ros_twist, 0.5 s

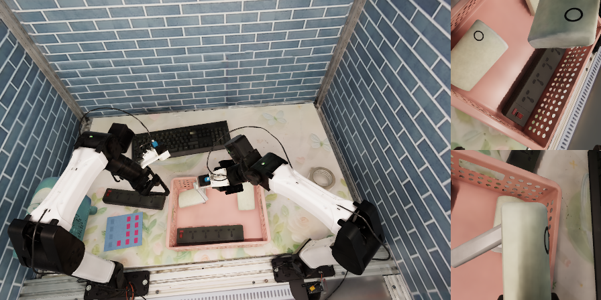R 250 -35 187, 22 63 -75, 92 14 38, 28. L 231 133 219, -17 -63 -76, -69 -48 55, 85. Camera -119 -46 904, 57 -4 -82, -9 -100 -1

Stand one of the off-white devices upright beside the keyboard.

right_twist: {linear: {x: -0.004, y: 0.010, z: 0.009}, angular: {x: 0.03, y: -0.19, z: 0.27}}
right_gripper: {position: 0.000}
left_twist: {linear: {x: -0.024, y: -0.060, z: 0.039}, angular: {x: -0.11, y: 0.17, z: 0.25}}
left_gripper: {position: 0.086}
